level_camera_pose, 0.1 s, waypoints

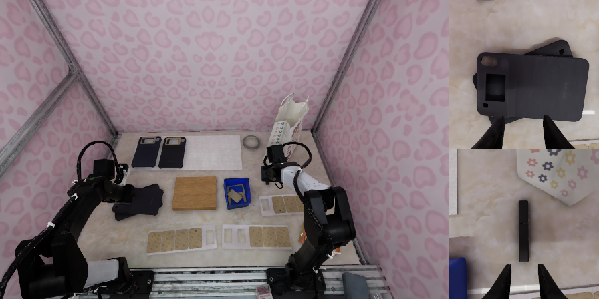R 202 811 522, 2 87 49, 100 0 -3, 29. L -399 781 403, 0 93 36, 100 0 0, 44. Camera 890, 0 77 64, 100 0 0
R551703380502587549600500497029 L400695351500593536600500500044

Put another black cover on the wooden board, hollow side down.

R551703380502587549600500497030 L401697347501595532600499503044
